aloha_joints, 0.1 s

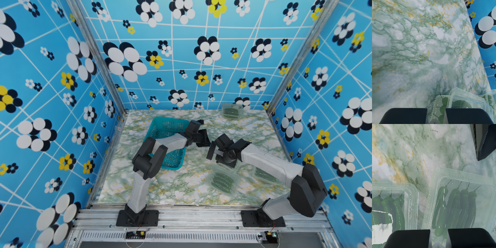R joints 38 86 62 -51 9 -33, 249 -177 94, 29 3 -96, 90 -35 27, 0. L joints -36 121 82 -1 25 -38, 374 -83 69, 32 -76 -57, -30 -65 69, 0. Camera -123 60 875, 64 1 -77, 0 -100 -1
[-0.622, 2.119, 1.438, -0.012, 0.443, -0.670, 0.00, 0.656, 1.507, 1.085, -0.894, 0.163, -0.578, 0.00]

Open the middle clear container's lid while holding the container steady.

[-0.634, 2.152, 1.431, 0.003, 0.442, -0.674, 0.00, 0.699, 1.466, 1.063, -0.871, 0.208, -0.510, 0.00]
